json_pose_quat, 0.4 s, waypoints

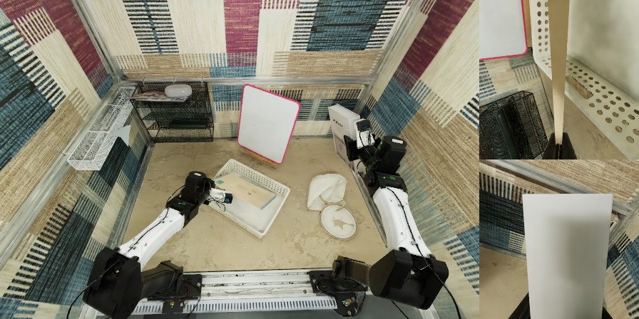R 416 -370 347, 98 3 -18, 9 -94 33, 44. L 347 170 156, 77 -25 -58, -52 27 -81, 4. Camera -111 59 880, 63 -1 -78, -3 -100 -1
{"right": {"position": [0.416, -0.370, 0.347], "rotation": [0.102, 0.755, 0.142, 0.632], "gripper": 0.044}, "left": {"position": [0.347, 0.170, 0.156], "rotation": [0.286, -0.487, 0.744, -0.357], "gripper": 0.004}}

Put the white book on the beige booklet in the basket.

{"right": {"position": [0.397, -0.319, 0.367], "rotation": [0.151, 0.782, 0.191, 0.573], "gripper": 0.000}, "left": {"position": [0.377, 0.145, 0.126], "rotation": [0.307, -0.477, 0.743, -0.355], "gripper": 0.000}}
